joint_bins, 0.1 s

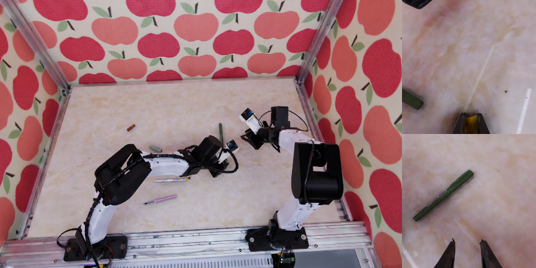R joints -5 96 51 -11 -33 -39, 387 -246 65, 49 50 -71, 70 -71 -1, 28. L joints -56 125 76 3 6 6, 294 -158 14, 29 -64 -71, -91 -42 0, 13. Camera -137 -44 913, 53 -2 -84, -5 -100 -1

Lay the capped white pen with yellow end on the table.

128 128 128 128 128 128 71 128 124 131 122 128 128 0
